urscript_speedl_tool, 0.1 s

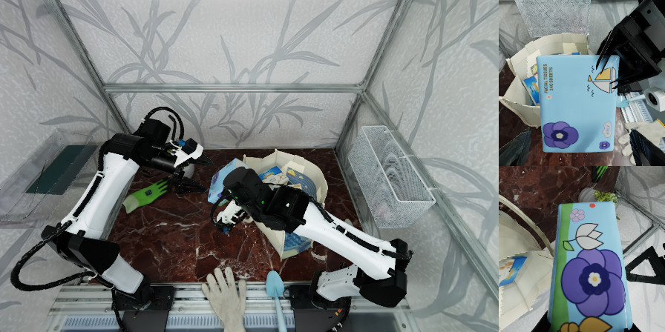R -47 519 365, -41 54 73, -76 -65 6, 44. L -132 503 390, 90 43 -7, -7 -1 -100, 95. Camera 881, 0 76 65, 100 0 0

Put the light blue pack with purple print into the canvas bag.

speedl(in_tool([0.000, 0.000, 0.000, 0.00, 0.00, 0.00]), a=5) # right
rq_move(166) # right
speedl(in_tool([0.000, 0.000, 0.000, 0.00, 0.00, 0.00]), a=5) # left
rq_move(0) # left
